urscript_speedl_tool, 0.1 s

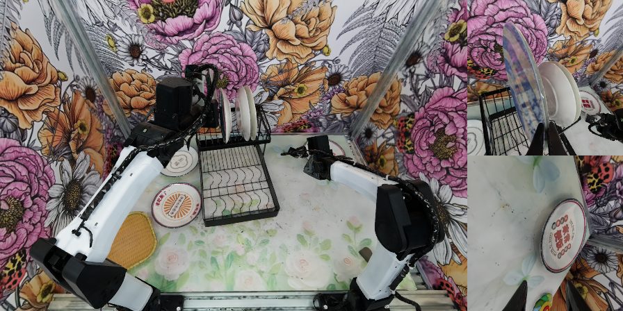R 334 684 542, 27 72 64, 43 -69 59, 38. L -55 370 499, 40 31 87, 91 -23 -34, 6. Camera 794, 0 76 65, 100 0 0

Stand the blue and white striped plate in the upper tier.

speedl(in_tool([-0.008, -0.036, 0.033, 0.07, -0.05, -0.05]), a=5) # right
rq_move(148) # right
speedl(in_tool([-0.040, -0.008, 0.017, 0.02, -0.03, 0.03]), a=5) # left
rq_move(255) # left
